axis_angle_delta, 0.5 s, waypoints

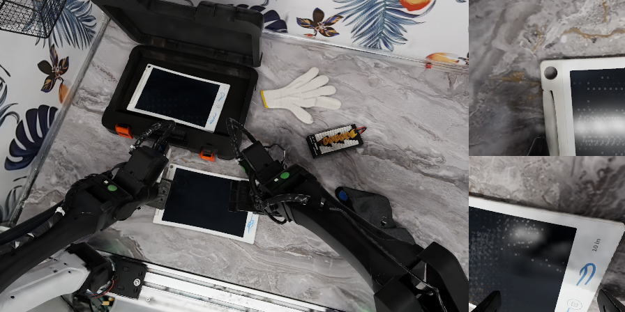R 231 9 28, -2 28 -96, 16 -95 -28, 79. L 225 234 14, 35 -3 -94, -8 -100 0, 0. Camera 93 9 752, 32 8 -94, 23 -97 0

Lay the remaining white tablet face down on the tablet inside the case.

right position: 0.5 -0.4 0.0; rotation: 0.52 -0.80 0.30 1.5; gripper: 8.0
left position: 0.0 0.0 0.0; rotation: -0.45 0.50 -0.74 0.4
